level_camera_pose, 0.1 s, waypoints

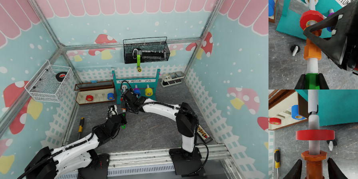R -86 695 429, -45 75 48, 86 51 2, 43. L -89 702 348, 29 48 83, 84 -54 1, 21. Camera 852, -1 77 64, 100 1 0
R478674357455575548586551502043 L478676337529548583584446501021

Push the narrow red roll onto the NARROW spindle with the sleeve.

R479674359454575547586551503029 L478675338529547583584447501000
